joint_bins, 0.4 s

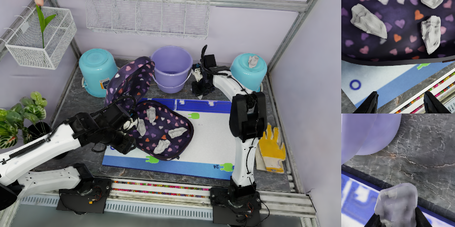R joints 17 123 100 -44 -8 -7, 478 -138 82, 34 24 -91, 43 -90 -8, 39. L joints -46 57 49 -58 1 -16, 149 139 143, 24 -31 -92, -52 -84 15, 57. Camera -154 -32 865, 53 2 -85, 7 -100 2

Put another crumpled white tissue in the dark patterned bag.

155 107 108 127 143 146 97 142 90 120 108 124 140 162
